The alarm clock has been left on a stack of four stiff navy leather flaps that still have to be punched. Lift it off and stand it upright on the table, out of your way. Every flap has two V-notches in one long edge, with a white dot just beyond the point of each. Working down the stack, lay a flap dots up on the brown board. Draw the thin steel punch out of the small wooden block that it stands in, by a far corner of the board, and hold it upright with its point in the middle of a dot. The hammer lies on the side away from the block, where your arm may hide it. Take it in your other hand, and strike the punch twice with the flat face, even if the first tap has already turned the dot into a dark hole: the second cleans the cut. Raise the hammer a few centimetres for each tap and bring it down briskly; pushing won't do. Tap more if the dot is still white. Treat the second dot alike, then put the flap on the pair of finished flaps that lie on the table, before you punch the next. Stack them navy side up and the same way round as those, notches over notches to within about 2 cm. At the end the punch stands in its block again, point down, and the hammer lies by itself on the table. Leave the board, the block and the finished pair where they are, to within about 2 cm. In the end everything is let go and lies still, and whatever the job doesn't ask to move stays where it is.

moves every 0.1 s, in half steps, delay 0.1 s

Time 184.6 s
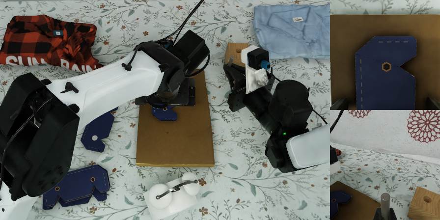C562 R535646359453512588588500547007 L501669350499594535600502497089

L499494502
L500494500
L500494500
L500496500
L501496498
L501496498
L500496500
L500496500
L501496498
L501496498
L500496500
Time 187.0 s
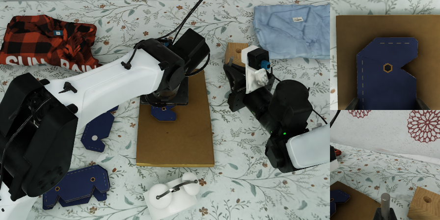C562 R535646359453512588588500547006 L500667350497594534600504498060

L498412492510522490490
L481422469511544492490
L449452428507570495490
L433476410508588498490
L427494400506596497490
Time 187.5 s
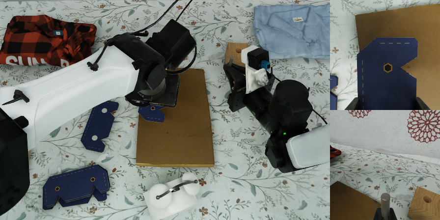C562 R535646359453512588588500547006 L493655340505594534598502479061

L431494402508600493490
L440492407512602491490
L440490407513602489490
L438492401512604491490
L431498393509604491490
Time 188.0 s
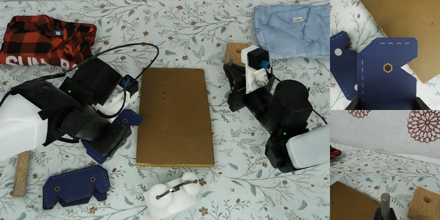C562 R535646359453512588588500547006 L471655316521594525573502432061

L426502395508596493490
L422504397506586494490
L444516420502566497490
L466528438497550496490
L494550462494536494490
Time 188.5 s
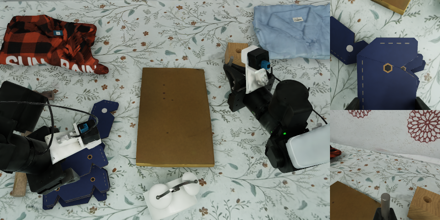C562 R535646359453512588588500547006 L452654299531593518538505408061

L508562482492524493490
L513552493495516493490
L517540503498512492490
L518520508503508490490
L518512508503506490490
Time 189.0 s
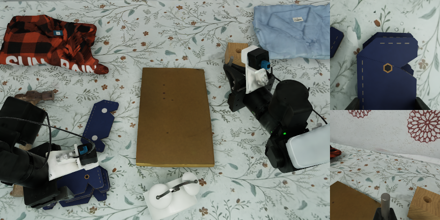C562 R535646359453512588588500547006 L450663294530595509528500404060

L518510505501506489490
L517508503500506491490
L515510502500506491490
L515508502499506490490
L513508501499504493490
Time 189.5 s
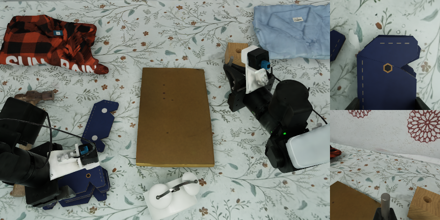C562 R535646359453512588588500547006 L451663295532594510527501404060

L511504501498502495490
L506500501
hold
hold
hold
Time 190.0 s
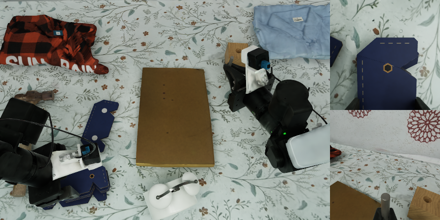C562 R535646359453512588588500547006 L452664295535593509526500403060

hold
L499504502502500501490
L499510502
L498514499
L496518495
L496514495499500502518
L498508499500500500518
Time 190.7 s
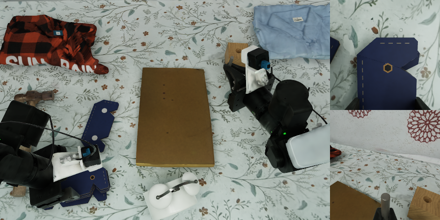C562 R535646359453512588588500547006 L452666295535593509526500403061

L499504502500500500515
L498504499
L498488503502500501500
L499472506507500499500
L500452509507500499500
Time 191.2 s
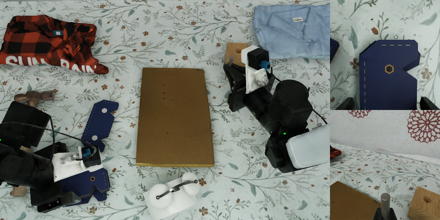C562 R535646359453512588588500547006 L452666295536593510526500403077

L500434512510500499500
L501442531504478500500
L501462539495456502500
L504484566490428501505
L506494592493410501505
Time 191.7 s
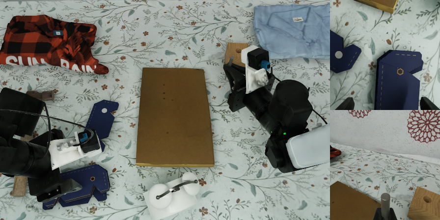C562 R535646359453512588588500547006 L454658300536592516535502406078

L511498607499402502505
L512494614506400501500
L512492614508400502505
L509494615508400502500
L512494614509408500505
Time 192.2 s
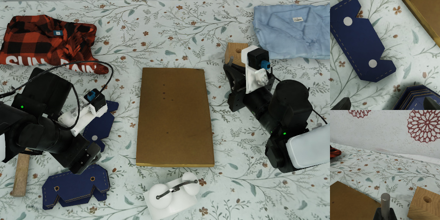C562 R535646359453512588588500547006 L457660316523594525577498436085

L516492612509414500500
L514498595512432500500
L512506578513448501500
L501524547510466503500
L496536528509478505500
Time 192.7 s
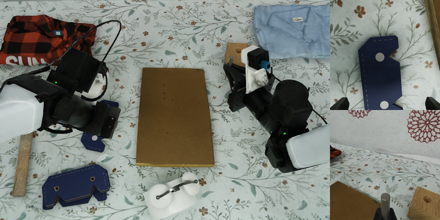C562 R535646359453512588588500547006 L462663331512594532595498470089

L494538519507486504500
L491542511506490506500
L489538508503492506500
L489530508505492507500
L491516509505492507500
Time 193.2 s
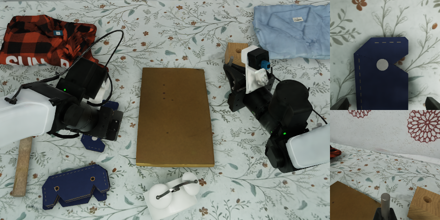C562 R535646359453512588588500547006 L462671332510594532597498474089

L490508510506492506500
L491504509506492506500
L490504506505494507500
L490504506503494506500
L490504506503494506500
